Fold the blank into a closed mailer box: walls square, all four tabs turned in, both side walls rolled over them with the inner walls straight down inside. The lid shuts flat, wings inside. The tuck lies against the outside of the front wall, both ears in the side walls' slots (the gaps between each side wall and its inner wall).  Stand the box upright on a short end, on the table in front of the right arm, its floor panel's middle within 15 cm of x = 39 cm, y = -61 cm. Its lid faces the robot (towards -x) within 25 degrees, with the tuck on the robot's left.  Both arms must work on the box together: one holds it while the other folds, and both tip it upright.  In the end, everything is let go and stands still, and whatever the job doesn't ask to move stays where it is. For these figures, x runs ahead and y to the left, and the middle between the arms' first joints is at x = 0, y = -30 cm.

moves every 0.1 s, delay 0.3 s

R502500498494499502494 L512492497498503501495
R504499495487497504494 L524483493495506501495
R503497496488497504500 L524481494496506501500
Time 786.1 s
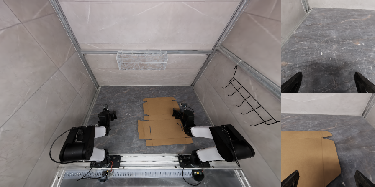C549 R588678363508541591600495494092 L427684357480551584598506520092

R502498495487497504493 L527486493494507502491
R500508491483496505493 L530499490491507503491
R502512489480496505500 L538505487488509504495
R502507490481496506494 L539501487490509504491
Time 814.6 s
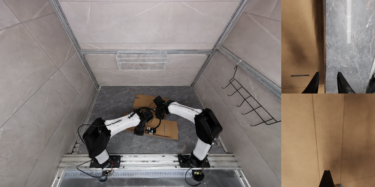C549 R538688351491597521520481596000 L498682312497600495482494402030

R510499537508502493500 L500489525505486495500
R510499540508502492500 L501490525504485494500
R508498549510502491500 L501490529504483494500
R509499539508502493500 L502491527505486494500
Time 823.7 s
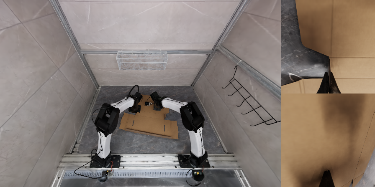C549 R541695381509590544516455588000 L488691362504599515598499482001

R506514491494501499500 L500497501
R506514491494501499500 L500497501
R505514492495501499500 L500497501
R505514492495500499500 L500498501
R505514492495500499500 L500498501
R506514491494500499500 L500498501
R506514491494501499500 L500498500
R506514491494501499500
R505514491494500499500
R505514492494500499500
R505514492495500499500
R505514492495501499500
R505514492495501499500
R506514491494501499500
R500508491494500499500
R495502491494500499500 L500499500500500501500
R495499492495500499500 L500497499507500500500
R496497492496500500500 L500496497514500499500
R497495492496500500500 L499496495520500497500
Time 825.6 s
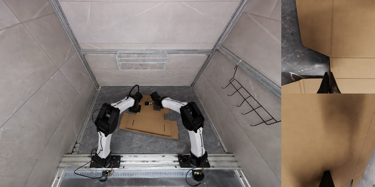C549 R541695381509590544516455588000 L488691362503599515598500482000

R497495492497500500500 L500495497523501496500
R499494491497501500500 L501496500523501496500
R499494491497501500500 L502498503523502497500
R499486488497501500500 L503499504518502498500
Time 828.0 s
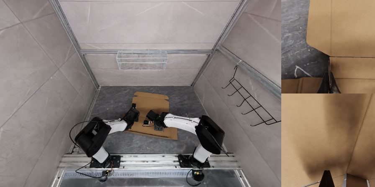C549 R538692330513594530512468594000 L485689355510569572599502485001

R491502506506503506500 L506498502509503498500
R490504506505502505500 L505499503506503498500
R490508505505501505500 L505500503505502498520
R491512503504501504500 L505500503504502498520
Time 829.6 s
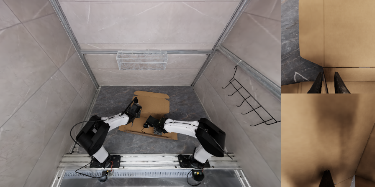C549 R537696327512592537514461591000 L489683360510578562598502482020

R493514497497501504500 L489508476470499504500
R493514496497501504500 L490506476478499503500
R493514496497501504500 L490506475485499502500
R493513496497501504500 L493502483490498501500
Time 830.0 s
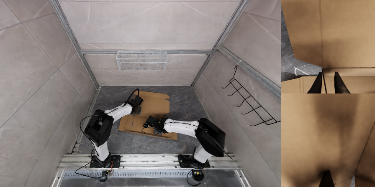C549 R537696327512592538514461591000 L490684360505593537598502481020

R493514496497501504500 L496500489493498500500
R493514496497501504500 L497500492494498499500
R493514496497501504500 L498499494495498499500
R493514496497501504500 L498498497497498499500
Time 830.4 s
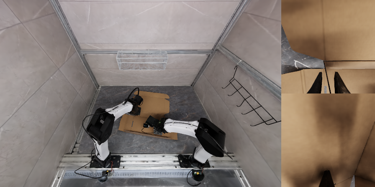C549 R537696327512592538514461591000 L488686356503596527598503481020

R493513496497501504500 L498500498
R493513496497501504500
R493514496497501504500
R493514496497501504500
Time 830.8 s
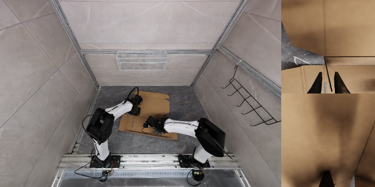C549 R537696327512592538514461591000 L487685354503597523598501482020

R493514496497501504500
R493513496497501504500 L497499499498500501493
R493514496497501504500 L493499497496499501493
R493514496497501504500 L494498497496499501483
R493514496497501504500 L496499497498500501487
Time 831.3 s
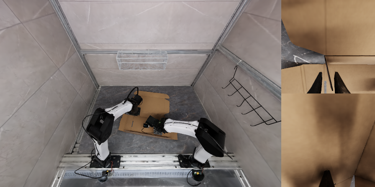C549 R537696327512592538514461591000 L487685354503598522598501483019

R493514496497501504500 L499500495507501499500
R494514496497501504500 L500500492515501498500
R494514496497501504500 L499502489522501497500
R494514495497501504500 L499502490526500497500
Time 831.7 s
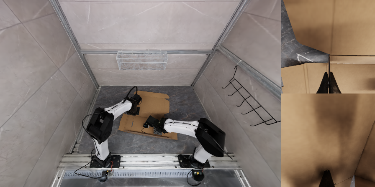C549 R537696328512592538514461591000 L485685354502598520599501485001

R494514496497501504500 L499503490527500497500
R494514496497501504500 L499504490527499497500
R494514496497501504500 L499505490527499497500
R494514496497501504500 L499505491527499497500
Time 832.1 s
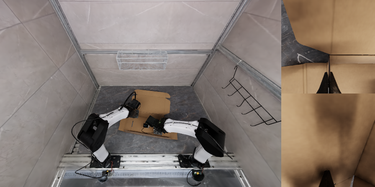C549 R537696328512592538514461591000 L485685351507591541599500484001

R494514496497501504500 L499506492525500497500
R494514495497501504500 L499506493523500497500
R494514495497501504500 L498506494519500498500
R494514495497501504500 L498506494519500498500
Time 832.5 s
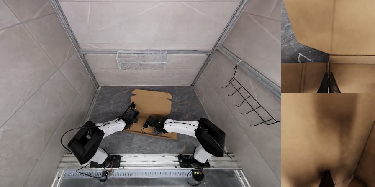C549 R537696328512592538514461591000 L484686348510576565599500484001

R494514495497501504500 L498507493519500498500
R494514495497501504500 L498507494518500498500
R494514494496501504500 L498505495512501499500
R495514494496501504500 L498503496506501500500
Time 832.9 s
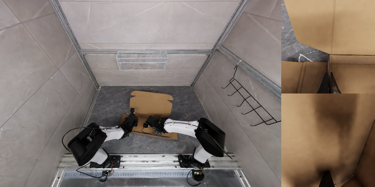C549 R537696328512592538514460591000 L484688347512560579599500485001

R495514493496501503500 L499503495
R495514493495501503500 L499503494
R495514493495501503500 L499503494
R495514493495501503500 L499503494
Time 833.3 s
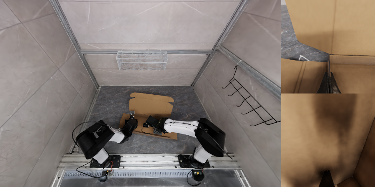C549 R536696328511591539514459590000 L484689347513550586599500486001

R495514493495501503500 L499503495
R495514493495501503500 L499503496
R496514493495501503500 L499502496
R496514493495501503500 L500502497
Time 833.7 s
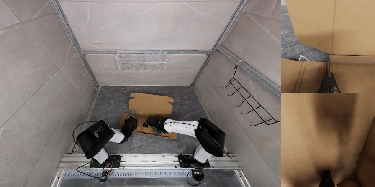C549 R536696328511591539514459590000 L484689346513549586599500485001

R496514493495501503500 L500502497
R496514493495501503500 L500502498
R496514493495501503500 L500502498
R496514493495501503500 L500502498
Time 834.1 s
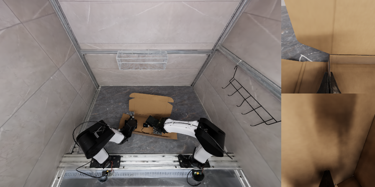C549 R536696328511591539514459590000 L483689346513549586599500485001

R496514493495501503500 L500502498
R496514493495501503500 L500502498
R496514493495501503500 L500502498
R496514493495501503500 L500502498
R496514493495501503500 L500502498
R496514493495501503500 L500502498
R496514493495501503500 L500502499
R496514493495501503500 L500502499
R496514493495501503500
R496514493495501503500 L500501499499500501522
R496514493495501503500 L500501500499500501522
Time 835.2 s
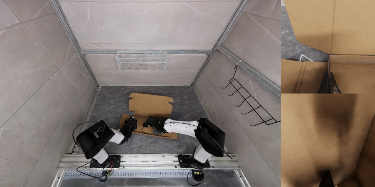C549 R536696328511591539514459590000 L483689346513549586599500485001

R496514493495501503500 L500498502501500500516
R496514493495501503500 L502487510505498496500
R496514493495501503500 L503485511506498495500
R496514493495501503500 L504485511506498495500
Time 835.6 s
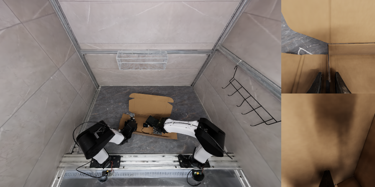C549 R536696328511591539514459590000 L483693343512555583598504483022

R496514493495501503500 L501470492506498495500
R496514493495501503500 L497457473505498496500
R496514493495501503500 L491460464497498497500
R496514493495501503500 L484482461486498501500
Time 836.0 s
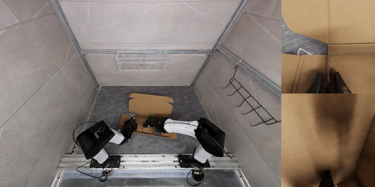C549 R536696328511591539514459590000 L483692343513553584598504482022

R496514493495501503500 L475512466474498507494
R496514493495501503500 L476524467468500509494
R496514493495501503500 L479523467466502507493
R496514493495501503500 L481519466466502505500
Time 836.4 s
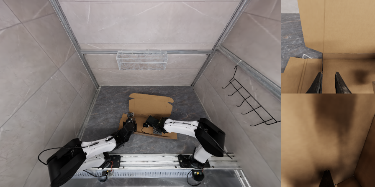C549 R536696328511591539514459590000 L484674335520548586598494480021

R496514493495501503500 L482516464466503503495
R496514493495501503500 L484514463466504502500
R496514492495501503500 L484512462466504501500
R496514493495501503500 L486510462466504501500
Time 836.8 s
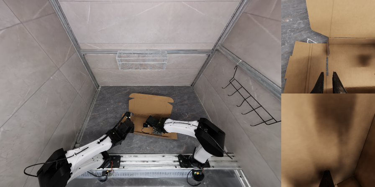C549 R536696328511591539514459590000 L479676329519569570598493481013

R496514493495501503500 L487508463468504501500
R496514493495501503500 L489507465471505501500
R496514493495501503500 L490508467474505501500
R496514493495501503500 L493507474481504501500
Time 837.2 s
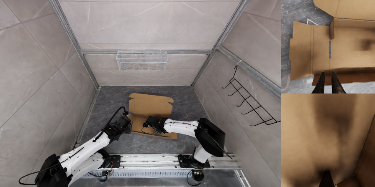C549 R536696328511591539514459590000 L475677322520586547598486483011

R496514493495501503500 L494504478484503501490
R496514493495501503500 L495502481485503501490
R496514492495501503500 L494500483486502500500
R496514492495501503500 L494500483486502500500
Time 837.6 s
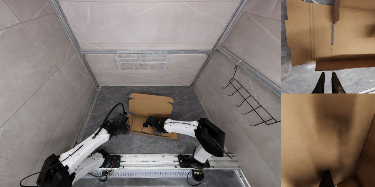C549 R536696328511591539514459590000 L473679316521593529597483483006

R496514493495501503500 L494500482485502500500
R496514493495501503500 L496500484487502501500
R496514493495501503500 L497500487491502501500
R496514492495501503500 L497500489493501501500
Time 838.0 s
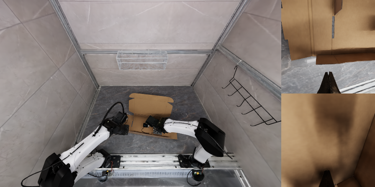C549 R536696328511591539514459590000 L471679313522596519597481484000

R496514492495501503500 L497500491495501501500
R496514493495501503500 L498500493495500501500
R496514493495501503500 L498500493496500501500
R496514493495501503500 L498500495496500500500
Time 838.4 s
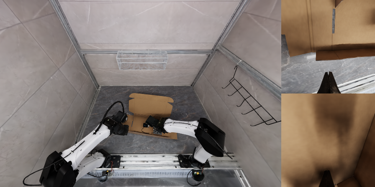C549 R536696328511591539514459590000 L471679311522597513597480483000

R496514492495501503500 L499500496
R496514492495501503500 L499500498
R496514493495501503500
R496514493495501503500
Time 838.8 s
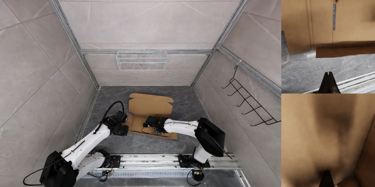C549 R536696328511591539514459590000 L471679310522597510597480484000

R496514492495501503500
R496514492495501503500
R496514493495501503500
R496514493495501503500 L500515502
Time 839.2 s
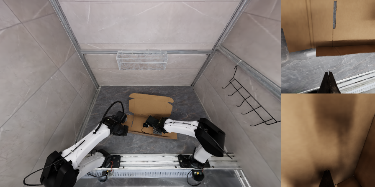C549 R536696328511591539514459590000 L470679309522597509597480484000

R496514493495501503500 L500529503
R496514492495501503500 L499543503501499500500
R496514492495501503500 L500535508
R496514493495501503500 L503519518
R496514493495501503500 L506506528504500499500
R496514492495501503500 L507502529504500499500
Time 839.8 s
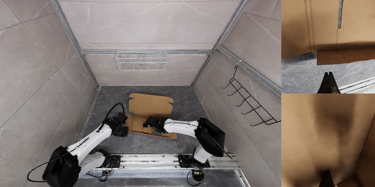C549 R536696328511591539514459590000 L470687309521598507597480485000

R496514492495501503500 L510499527504501498500
R496514493495501503500 L510498522504501498500
R496514493495501503500 L511499518503501499500
R496514493495501503500 L511499517
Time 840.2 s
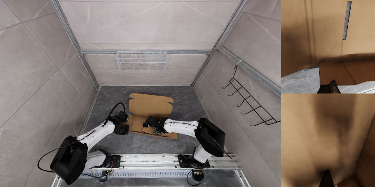C549 R536696328511591539514459590000 L471690315520598507597481486000

R496514493495501503500 L513500514
R496514492495501503500 L514500511
R496514493495501503500 L515500508
R496514493495501503500 L515500507
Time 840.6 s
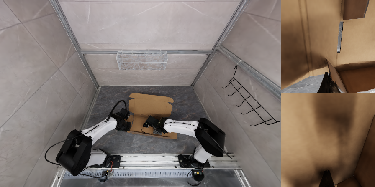C549 R536696328511591539514459590000 L473690321521597508597480485000

R496514492495501503500 L511500505
R496514492495501503500 L506501504
R496514493495501503500 L503501502
R496514492495501503500 L502501502
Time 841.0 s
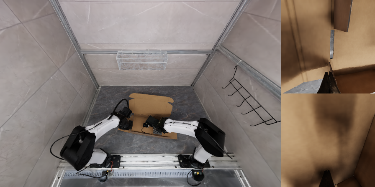C549 R536696328511591539514459590000 L477690323522597508597480484000

R496514493495501503500 L488496503
R496514493495501503500 L474490504
R496514492495501503500 L470488504
R496514493495501503500 L466481501499501494514
R496514493495501503500 L470479498497504488509
